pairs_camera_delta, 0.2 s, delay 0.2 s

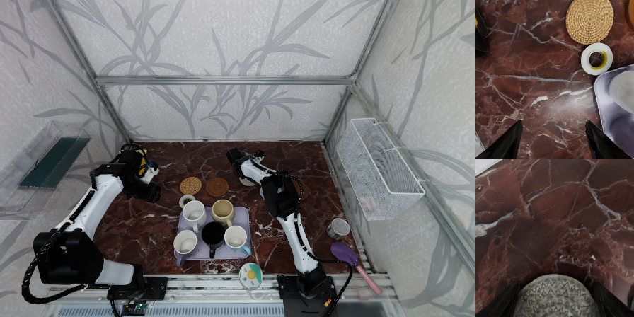R 85 68 1068, 41 9 91, 74 55 -39, 84. L -351 149 828, 6 44 90, 97 19 -16, 71. Camera 883, 0 -64 -77

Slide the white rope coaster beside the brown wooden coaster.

R: position x=-45 y=+38 z=-20 rotation rx=-2.4 ry=-15.0 rz=-14.8 grip=-1 | L: position x=+0 y=+0 z=+0 rotation rx=-0.1 ry=+0.0 rz=+0.0 grip=-1
